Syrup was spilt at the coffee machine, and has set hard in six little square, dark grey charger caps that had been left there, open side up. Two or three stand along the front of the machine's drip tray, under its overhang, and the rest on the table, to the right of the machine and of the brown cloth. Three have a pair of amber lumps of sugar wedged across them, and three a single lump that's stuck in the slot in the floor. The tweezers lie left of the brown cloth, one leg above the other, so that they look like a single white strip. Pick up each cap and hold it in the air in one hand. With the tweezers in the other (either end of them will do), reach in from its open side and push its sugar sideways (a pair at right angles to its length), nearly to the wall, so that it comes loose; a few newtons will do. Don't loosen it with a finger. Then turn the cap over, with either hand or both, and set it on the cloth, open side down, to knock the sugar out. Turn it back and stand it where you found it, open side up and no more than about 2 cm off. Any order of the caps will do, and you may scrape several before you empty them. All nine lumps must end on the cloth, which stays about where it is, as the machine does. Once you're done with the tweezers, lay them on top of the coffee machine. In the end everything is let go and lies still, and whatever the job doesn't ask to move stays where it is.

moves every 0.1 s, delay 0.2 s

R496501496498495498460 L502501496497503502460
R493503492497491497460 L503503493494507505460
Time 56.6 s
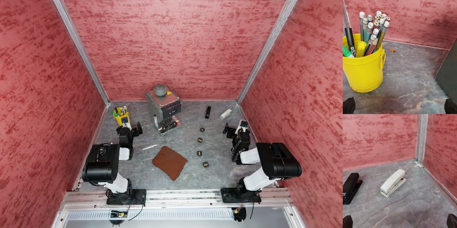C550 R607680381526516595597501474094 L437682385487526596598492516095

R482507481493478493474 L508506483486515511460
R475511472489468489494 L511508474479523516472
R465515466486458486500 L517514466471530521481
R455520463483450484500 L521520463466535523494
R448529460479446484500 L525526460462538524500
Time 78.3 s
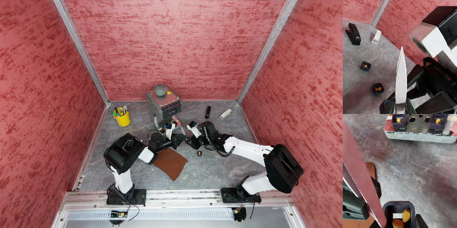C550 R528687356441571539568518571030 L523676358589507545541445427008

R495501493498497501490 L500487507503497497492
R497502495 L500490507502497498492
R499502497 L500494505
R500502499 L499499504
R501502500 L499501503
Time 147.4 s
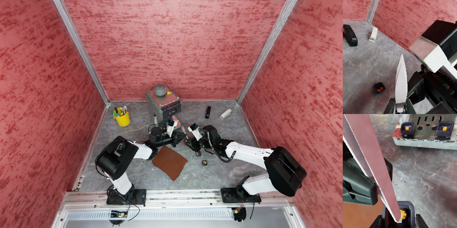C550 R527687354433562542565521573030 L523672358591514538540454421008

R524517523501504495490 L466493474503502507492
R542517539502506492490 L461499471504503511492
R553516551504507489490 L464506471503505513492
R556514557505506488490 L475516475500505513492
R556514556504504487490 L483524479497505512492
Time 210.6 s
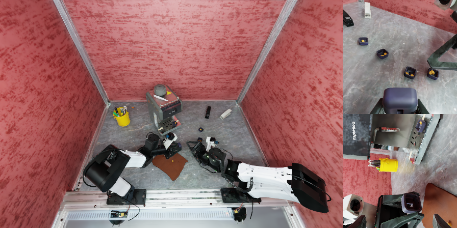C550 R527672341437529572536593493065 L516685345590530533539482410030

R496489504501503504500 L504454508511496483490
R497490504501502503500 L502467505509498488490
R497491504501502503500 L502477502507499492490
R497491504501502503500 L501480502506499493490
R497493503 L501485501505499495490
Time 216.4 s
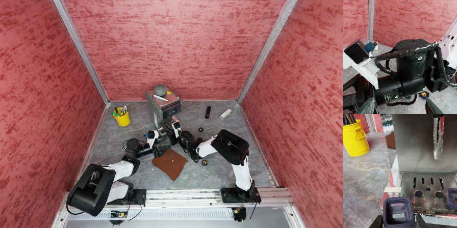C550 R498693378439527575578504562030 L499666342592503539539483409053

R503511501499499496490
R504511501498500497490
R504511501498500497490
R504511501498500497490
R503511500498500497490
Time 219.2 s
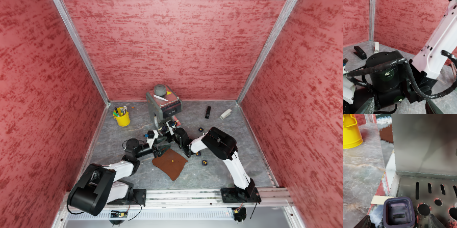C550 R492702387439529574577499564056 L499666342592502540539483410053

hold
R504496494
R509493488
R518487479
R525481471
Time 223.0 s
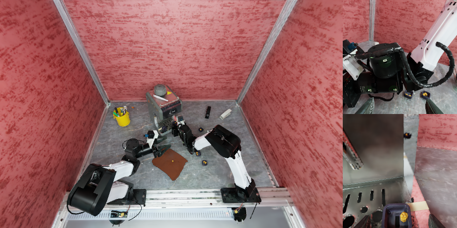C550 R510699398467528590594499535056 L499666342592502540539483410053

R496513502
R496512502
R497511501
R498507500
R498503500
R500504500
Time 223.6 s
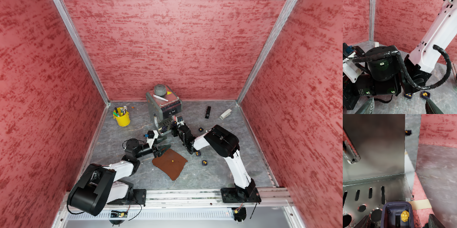C550 R510701399467529590594499535056 L499666342592502540539483410053

R500504499
R500503499
R501503499
R501503499
R501503499
R501503499
R501503499
R501503499
R501503499500500500465
R501503499500500500465
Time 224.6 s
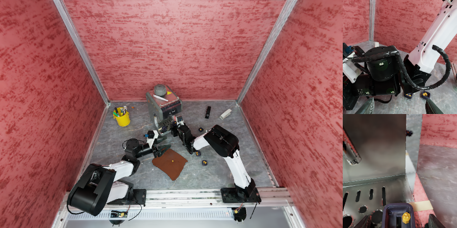C550 R509701399466528590594499535056 L499666342592502540539483410053

R502503499500501499480
R502503499499501499492
R502503499499501499492
R502503499499501499492
R502497499
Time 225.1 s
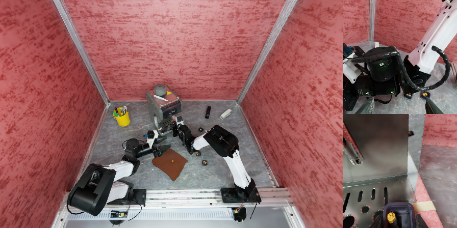C550 R509701399465528589593500536030 L499666342592502540539483410053

R503492498
R505485490
R508477481
R512469468499501501490
R513460461500501504490
R509454460498502515490
R506448465497504526490
R506446469493507538490
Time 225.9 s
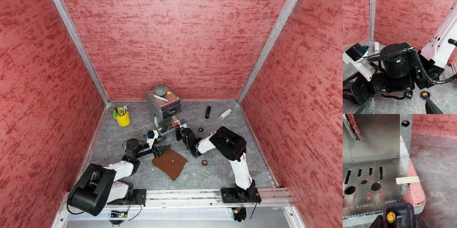C550 R516700389468536588593497536030 L499666342592502540539483410053

R508449469489509546490
R508452466486509552490
R506453464484508555490
R505454463483507556490 L508502502
R505455463483507557490 L515503503
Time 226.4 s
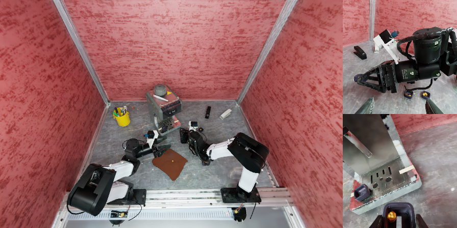C550 R522689375463535586590537523030 L499666342592502540539483410053

R504457464484507555490 L532506509
R504460465484506552490 L546503514503499499500
R498465468486503544490 L549498519506497497500
R493468469488500538490 L544492522508495496500
R487475475493498526490 L530487519509494495500
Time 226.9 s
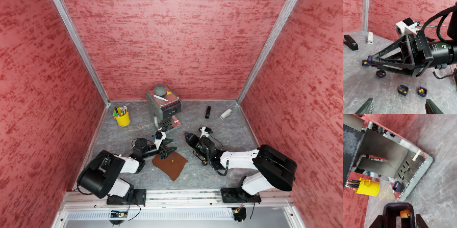C550 R527679362455532583559581502030 L507673342593508536537478410053

R485480480496496518490 L521484516508495495500
R489482489499497512490 L511484511507496495500
R494482494501498509490 L506485508506497496500
R496481497502499508490 L504487505505498496500
R496481497503498507490 L504487504504499497500
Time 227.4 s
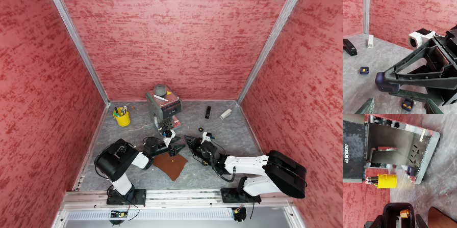C550 R524676354447529579536593490030 L519675348592507538539480410053

R496481497503498506490 L504488503504499497500
R496481497503498506490 L504489502504499497500
R497483497503498506490 L503490502503500497500
R497487498502499504490 L502493502502500498500
R497493499501499503490 L501496502
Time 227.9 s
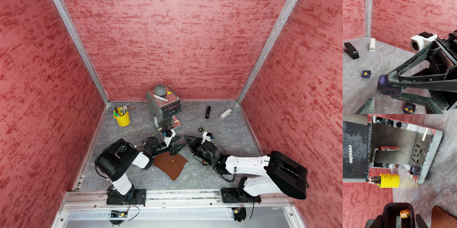C550 R524674354446528579534594490030 L520674348592505540540482410053

R498496500
R499496501
R499496501
R500497501
R500498501
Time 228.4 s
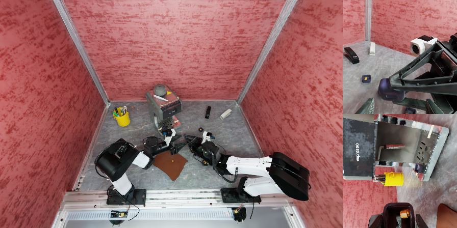C550 R523672353444526579531595491030 L520671349592503540540483410053

R500498501
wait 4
R495499496501498500490
R491499491500495500490
R489499489500494500490
R488500488500494499490
R492501492500496499490
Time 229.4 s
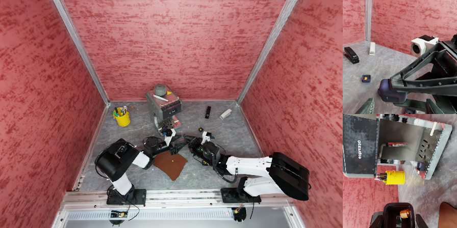C550 R523671352443525578530595492030 L520671349592503540540483410053

R495501495
R499501498 L500501499500500500491
L500501499500500500491
L500501499500500500494
R499502499
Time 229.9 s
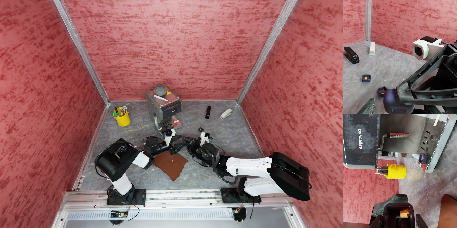C550 R520671349439524575530595493030 L520671349592503540540483410050

R499502499
hold
L500500500500500500477
L500500500500500500477
L500500500500500500487
L500500499500500500492
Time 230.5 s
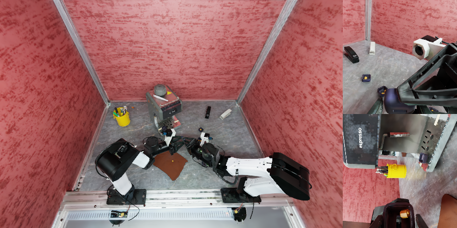C550 R520671349439524575530595494030 L520672349592503540540483410032

L500500499500500500492
L500500500500500500492
R500502500500500499537
R500501500500500499537
R505500494500500499524
R509498489
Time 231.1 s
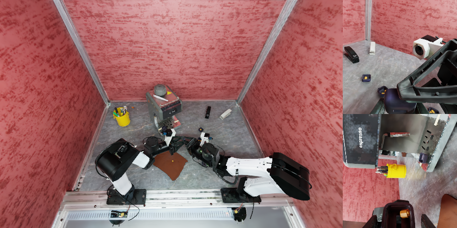C550 R520671349438524575530595494041 L520672349592503540540483410030

R524494480
R539494474
R548500479499503499500 L493506496501502503490
R548506485498503497500 L487511493502505505490
R537515492496503495500 L470526485505511512490
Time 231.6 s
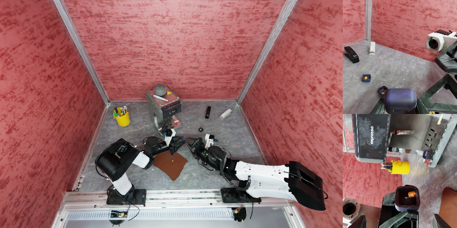C550 R526665342436520574527596497065 L520672349592503540540483410030

R527519495495502493500 L457537478508517518490
R514520497495500494500 L452543470508520523490
R508519498495500495500 L455545463507523525490
R505518499496500496500 L465542462503521524490
R504514500497500497500 L470543463499518522490
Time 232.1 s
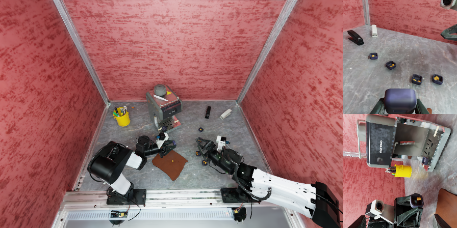C550 R538662339438519576527596498065 L506682346592518534535494407030

R503512500498501498500 L478537468495513519490
R503510501 L481528474495510516490
R503507501 L481524479495507521490
R502503501 L478525481494505528490
R502501501 L482521486493503536490
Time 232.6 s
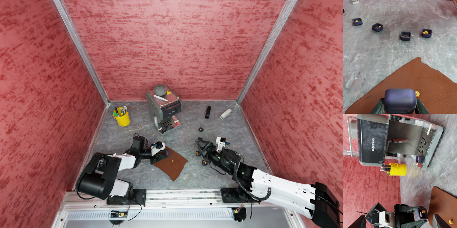C550 R538666339437523575530595496065 L495696337588543521523500403030

L485519487491502541490
L488515487490502544490
R501499501 L485514488489499546490
R501498501 L481516489488497550490
R501498501 L477517489487495553490
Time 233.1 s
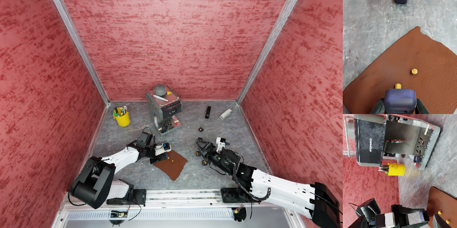C550 R538667339438524575530595495065 L494699335564575515517505402030

L473515489488494554490
L469511490489494555490
L468507489491494550490
L468504489492494545490
L468500488493495535490
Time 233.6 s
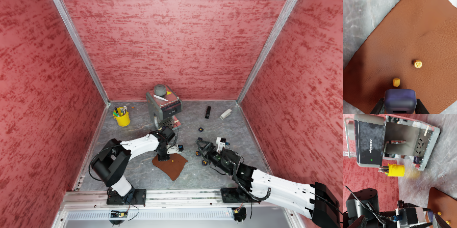C550 R539667339438523575530595495065 L495704336512599505514503401030

L472496489494496527490
L476493490495497518490
L481492490496498512490
L485493491496498508490
L488494491496499506490
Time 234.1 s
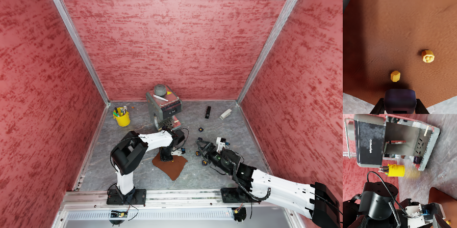C550 R539667339438523575530595495065 L491707335481598499516503401030

L490494492496499505490
L490494492496499505490
L491494493497499505490
L493496494497499504490
L495497496498500503490
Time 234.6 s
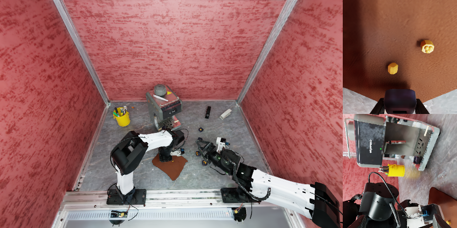C550 R539667339438523575530595495065 L489706334477597498517502402030

L497499497
hold
hold
hold
hold
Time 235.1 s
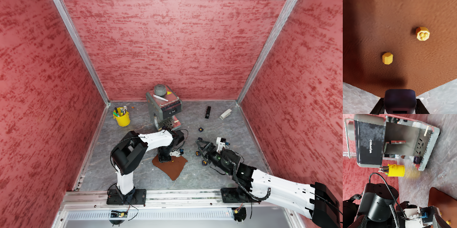C550 R539667339438523575530595495065 L487705332474596495518500402030

L501505501
L501509501
L501513501
L502515501
L501514500
L500513500
L500510500
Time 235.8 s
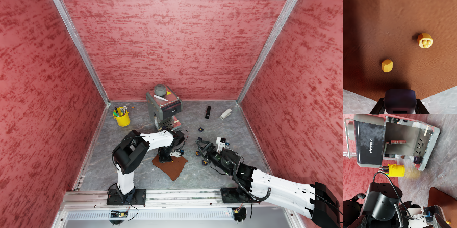C550 R539667339438523575530595495065 L487707332473596495518500402030

L500508500
L499506500500500499514
L499505500500500499509
L499505499500500499506
L499504499
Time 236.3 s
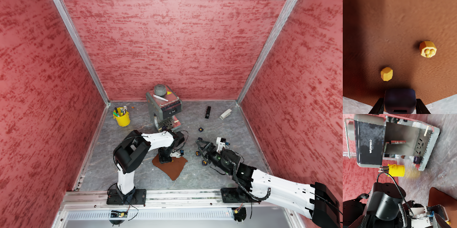C550 R539667339438523575530595495065 L488709333474596496518500402036

L500503500
hold
hold
hold
hold
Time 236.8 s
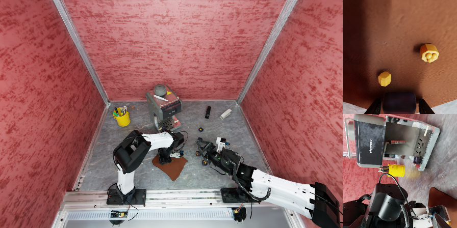C550 R539667339438523575530595495065 L487710332474597496518501402039

L500499499499500500482
L500499499500500500482
L499499499500500500490
L499499500500500500492
L499499500500500500492
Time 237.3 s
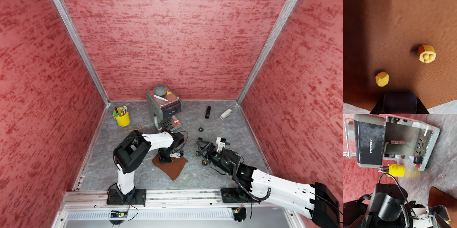C550 R539667339438523575530595495065 L488710332474597496518501402030

L500499500500500500492
L500491499
L500482500
L502471501501500496490
L505461503502500490490
L512459506504500477490
L516463508505500467490
L520468508506500457490
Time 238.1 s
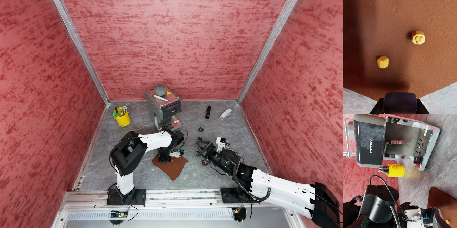C550 R539667339438523575530595495065 L488704332478598497517501402030

L526472508507502452490
L536470512509502447490
L544466517511502444490
L549463520512500442490
L552458522513499441490
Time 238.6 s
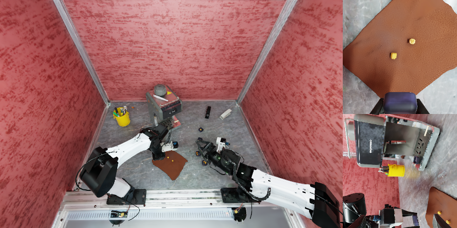C550 R539667339438523575530595495065 L490694333526596505523499403030

L556453524514496440490
L558447527514493439490
R491500502 L559441530514490440490
R483501504 L558434533514487440490
R470501508 L554434533513487444490
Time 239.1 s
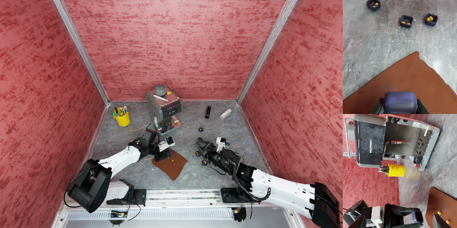C550 R539667339438523575530595495065 L502691338574564519531492405030

R462499509 L550436528513487446490
R468494509501501503500 L541438523512488452490
R477491507502502504500 L532439520512489458490
R491488504503502505500 L522442516512491466490
R496494502502502503500 L512446513512493474490
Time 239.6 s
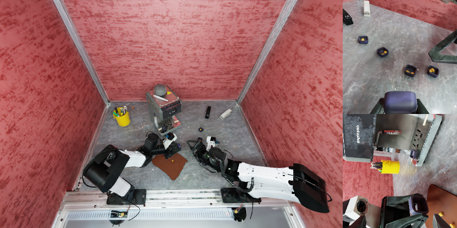C550 R527671341438529573535593492065 L515686345589534531538484409030

L505451510512495481490
L502463507510497487490
R500503499 L501474504507498491490
R500503498 L501480503506499493490
R500503499 L501482502505499494490
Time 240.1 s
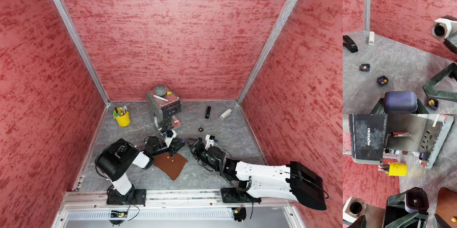C550 R525667343439524575531595495065 L520676348592510539540481410030

R501503499 L501485502505499495490
R501503500 L501489501504499496490
R501502500 L501492501502500497490
R501502499 L501497500
R501502499
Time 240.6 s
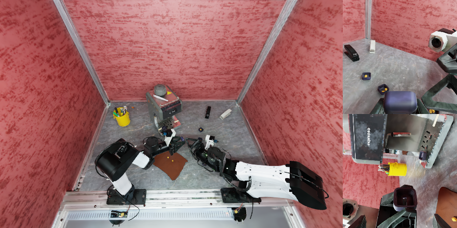C550 R525667343439524575530595495065 L520672349592504540540483410030

R501502499
R501502499
R501502499
R500502499
R496503503
R491504507
R488505511
R486500513
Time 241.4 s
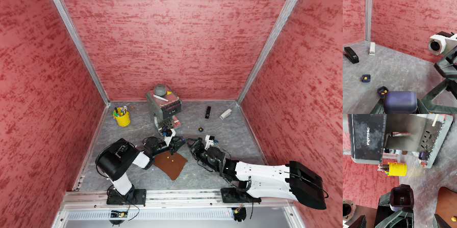C550 R524668343439525575531595494065 L520672349592502540540483410030

R486493513502499504500
R488490513503499505500
R491489510502499505495
R492489507502499504495
R494488504502499504500
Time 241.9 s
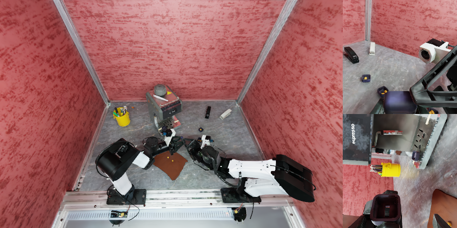C550 R521673346440528575534594492064 L520672349592502540540483410030

R495490504502499503500
R495492503502499503500
R496492503501499502500
R496493503501499502485
R497494502501499501485
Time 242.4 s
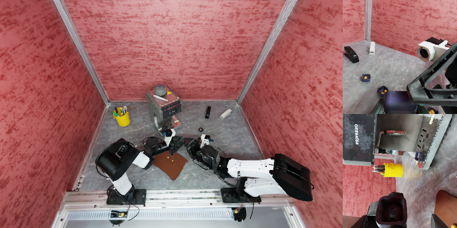C550 R520672346440526575532594493061 L520672349592503540540482410030

R499498501500499500492
hold
hold
hold
R500501500500500499475
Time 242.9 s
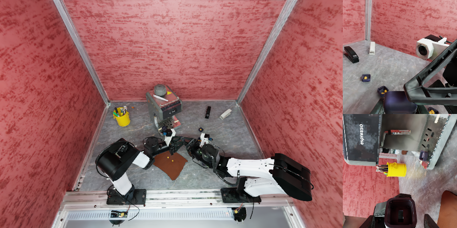C550 R519670347438524575530595494047 L520672349592503540540482410030

R500501500500500499475
R501502500500500499486
R500500499501500500492
R500500499501500500492
R500500499501500500492
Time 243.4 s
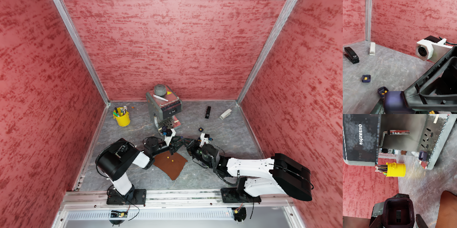C550 R519670347439525575531595494030 L520671349592502540540483410030

L499501500500500501525
L499501500500500501525
R506500505500502500490 L499500500500500500518
R512501512500505500490 L500499499
R515502518501506498490 L493497497
R516505523503507494490 L486495496
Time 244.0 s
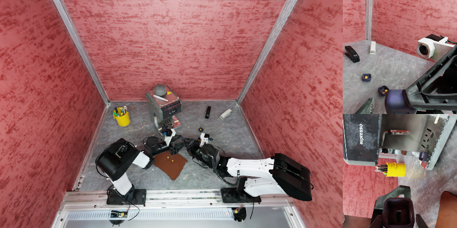C550 R520670348439525575531595494030 L520672349591503540540482410054

R508512524507503484490 L468491490
R500516526511500475490 L452486486
R493517530516497467490 L450486483
R491518533520495461490 L457489481
R492519535522495457490 L472498482498505502500
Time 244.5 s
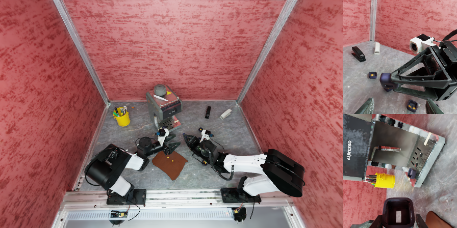C550 R523676357447529580547588499030 L509668348590502543543483411054

R493519536523495455490 L482505484496505502500
R494517536524495455490 L492508488496505502500
R495517537524495454490 L497510491496503502500
R496517537523496456490 L498507493497502501500
R497517536521497458490 L499505494
